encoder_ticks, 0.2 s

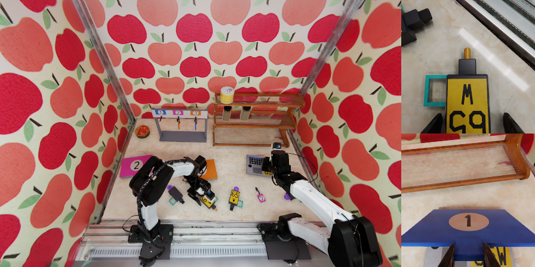R joints 11 61 31 -10 16 14, 317 -288 129, 77 -14 -62, -18 -98 0, 30. L joints -38 106 56 -45 35 98, 157 56 17, -41 -40 -82, -70 71 0, 65. Camera -131 77 889, 64 0 -77, -1 -100 0
2175,2745,2397,1931,2234,2208,30,1615,3251,2680,1538,2442,3167,65

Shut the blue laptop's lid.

2190,2736,2364,1974,2257,2215,0,1615,3251,2680,1538,2442,3167,65
